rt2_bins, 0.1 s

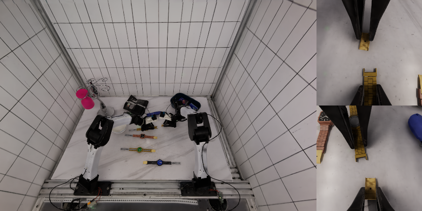R 423 -122 21, 1 68 -74, 100 -6 -5, 16. L 405 -29 14, 6 -71 -70, -99 -11 2, 18. Camera -141 -83 891, 66 1 -75, 0 -100 -1

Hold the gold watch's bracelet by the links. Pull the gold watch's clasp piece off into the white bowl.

0 128 129 128 128 128 128 255 128 128 128 128 128 128 255
